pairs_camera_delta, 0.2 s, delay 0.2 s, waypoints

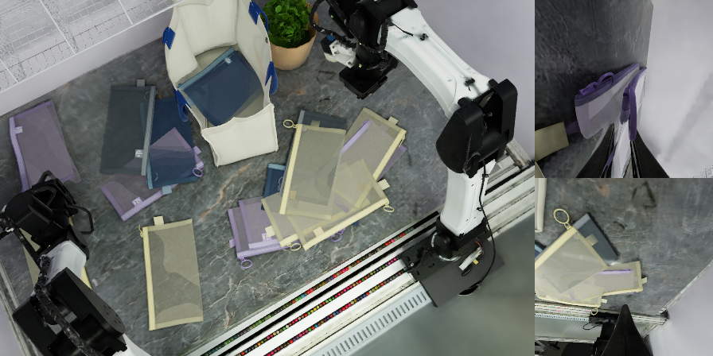R 202 -180 940, 9 36 93, 73 -66 18, 0. L -488 2 1009, -38 -62 69, -23 -66 -72, 20. Camera 1010, 0 -26 -97

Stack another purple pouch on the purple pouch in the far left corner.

R: position x=+0 y=+0 z=+0 rotation rx=+0.1 ry=+0.1 rz=+0.2 | L: position x=+14 y=+24 z=-7 rotation rx=+0.0 ry=+0.6 rz=-0.2 grip=+1
